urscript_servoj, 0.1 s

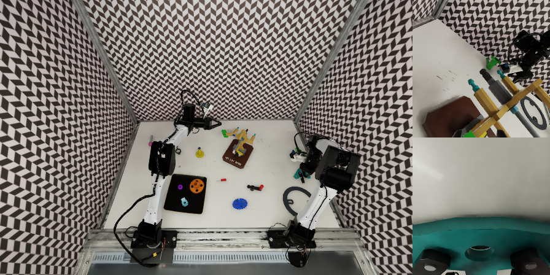R joints -26 119 85 -62 11 -62, 310 -489 22, -20 -15 -97, 59 -81 0, 38. L joints -15 141 121 -4 68 -15, 539 -2 188, 7 -99 -15, -77 -15 62, 24. Camera -120 56 881, 63 1 -78, 0 -100 -2
servoj([-0.4538, 2.0698, 1.4793, -1.0786, 0.1936, -1.0836]) # right
rq_move(151) # right
servoj([-0.2607, 2.4683, 2.1169, -0.0760, 1.1949, -0.2630]) # left
rq_move(187) # left

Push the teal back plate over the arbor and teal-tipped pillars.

servoj([-0.4544, 2.0812, 1.4677, -1.0672, 0.2001, -1.0823]) # right
rq_move(185) # left
